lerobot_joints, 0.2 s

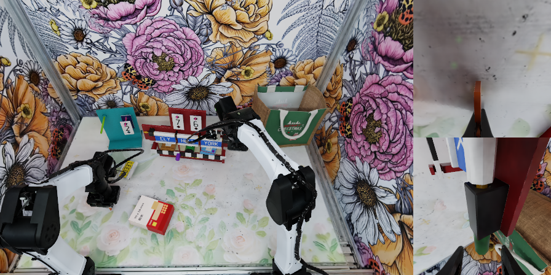R joints 22 113 110 -67 26 -62, 438 -197 196, 46 -27 -84, 85 -12 51, 42. L joints -2 96 54 -49 -1 -2, 267 298 18, 0 1 -100, 0 -100 -1, 4. Camera -135 -58 885, 65 -1 -76, -1 -100 1
{"right_j1.pos": 22.2, "right_j2.pos": 112.5, "right_j3.pos": 109.6, "right_j4.pos": -66.6, "right_j5.pos": 25.5, "right_j6.pos": -61.7, "right_grip.pos": 45, "left_j1.pos": -1.7, "left_j2.pos": 95.6, "left_j3.pos": 54.4, "left_j4.pos": -49.0, "left_j5.pos": -1.1, "left_j6.pos": -2.5, "left_grip.pos": 4}

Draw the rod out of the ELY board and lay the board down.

{"right_j1.pos": 20.9, "right_j2.pos": 112.8, "right_j3.pos": 106.4, "right_j4.pos": -61.9, "right_j5.pos": 24.7, "right_j6.pos": -63.1, "right_grip.pos": 44, "left_j1.pos": -1.7, "left_j2.pos": 95.6, "left_j3.pos": 54.4, "left_j4.pos": -49.0, "left_j5.pos": -1.1, "left_j6.pos": -2.5, "left_grip.pos": 0}
